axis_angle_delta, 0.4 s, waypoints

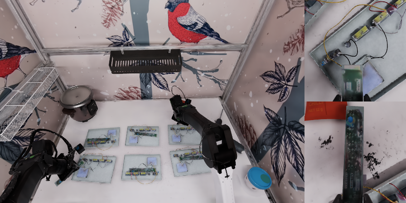R 527 -215 66, 49 -26 -83, -49 -87 -2, 21. L 234 346 81, 35 -22 -91, -68 -73 -9, 21. Camera -48 -31 807, 70 0 -71, 0 -100 -1

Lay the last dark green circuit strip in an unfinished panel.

right position: -0.1 -0.5 3.5; rotation: 0.00 -0.26 0.97 21.2; gripper: 0.0
left position: 0.9 -4.6 0.2; rotation: -0.04 -0.01 -1.00 22.2; gripper: 0.0
